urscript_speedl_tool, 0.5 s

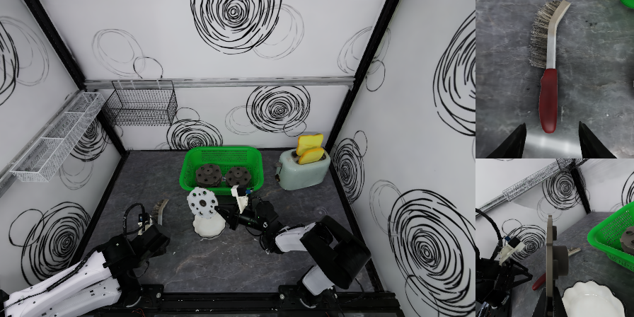R -78 695 391, -94 0 35, 31 49 82, 6. L -318 799 308, -11 83 55, 97 -3 23, 56. Camera 882, -1 74 67, 100 1 0

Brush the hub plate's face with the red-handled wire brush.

speedl(in_tool([0.002, -0.001, -0.007, 0.01, 0.02, 1.55]), a=5) # right
rq_move(255) # right
speedl(in_tool([-0.001, -0.001, 0.000, 0.00, 0.00, 0.00]), a=5) # left
rq_move(98) # left
